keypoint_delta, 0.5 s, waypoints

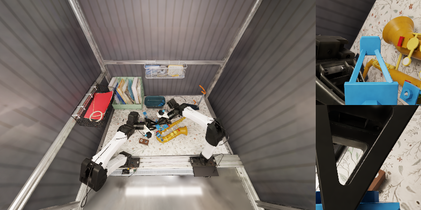R 3 670 358, -82 44 -37, -36 11 93, 12. L -24 655 331, 93 32 17, -22 86 -46, 31. Camera 897, -1 77 63, 100 1 0

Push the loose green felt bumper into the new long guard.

R486486493495502512504498490 L500500500507473513494527484
